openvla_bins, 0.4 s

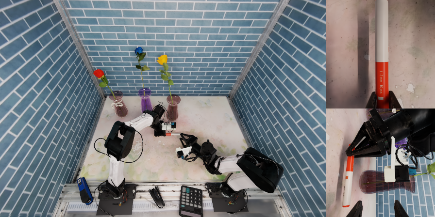R 118 180 837, -67 -49 57, 3 -77 -63, 40. L 8 179 935, 41 58 70, 2 76 -65, 14. Camera 888, 1 -64 -77

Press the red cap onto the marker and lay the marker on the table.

128 128 128 128 128 128 114 127 134 135 128 128 128 0
